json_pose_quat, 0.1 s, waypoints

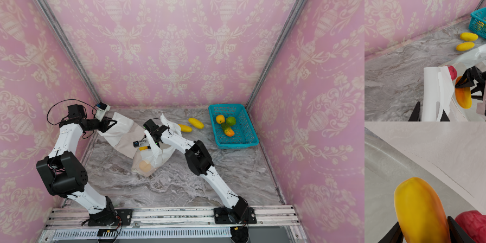R 388 167 36, 16 49 -85, 89 31 35, 55. L 435 335 220, 62 -56 -55, -61 -78 12, 17. Camera -110 -45 880, 63 -1 -77, -1 -100 0
{"right": {"position": [0.388, 0.167, 0.036], "rotation": [0.069, -0.528, -0.805, -0.261], "gripper": 0.055}, "left": {"position": [0.435, 0.335, 0.220], "rotation": [0.202, 0.842, -0.260, 0.429], "gripper": 0.017}}

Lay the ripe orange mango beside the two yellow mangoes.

{"right": {"position": [0.388, 0.168, 0.029], "rotation": [0.067, -0.529, -0.806, -0.256], "gripper": 0.042}, "left": {"rotation": [0.204, 0.843, -0.258, 0.425], "gripper": 0.012}}
